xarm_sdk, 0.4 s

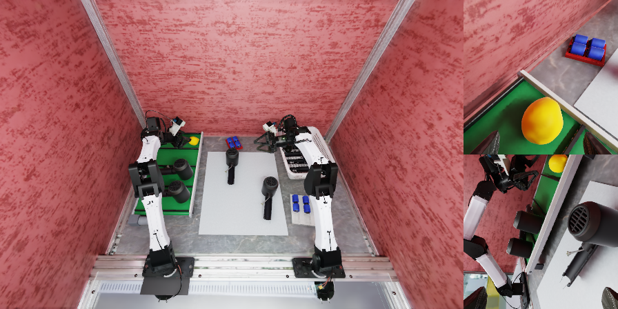R 507 -79 193, 0 96 -28, 35 -27 -90, 90. L 611 311 145, 57 -65 -49, -75 -66 0, 66. Camera -119 57 893, 63 0 -78, 0 -100 1
right.set_servo_cartesian([506.9, -79.4, 193.2, -107.5, -19.4, 5.8])
right.set_gripper_position(838)
left.set_servo_cartesian([610.5, 310.8, 145.3, 179.9, -60.5, -48.6])
left.set_gripper_position(614)

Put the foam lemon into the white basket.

right.set_servo_cartesian([507.1, -79.4, 193.2, -107.5, -19.5, 5.8])
right.set_gripper_position(850)
left.set_servo_cartesian([610.2, 308.2, 125.9, 177.3, -58.9, -46.8])
